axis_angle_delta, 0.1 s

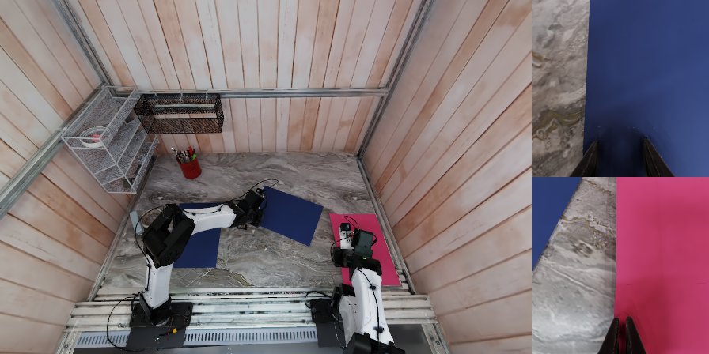R 186 -343 35, 50 -2 -87, -1 -100 1, 8. L 371 -10 17, 50 -20 -84, -42 -91 -3, 40. Camera -135 -60 890, 64 0 -77, -2 -100 -1

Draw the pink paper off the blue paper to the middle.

right position: -0.2 0.0 -0.2; rotation: 0.06 0.77 0.64 0.5; gripper: 0.0
left position: 0.6 0.7 3.2; rotation: -0.68 -0.69 -0.27 3.6; gripper: 4.0
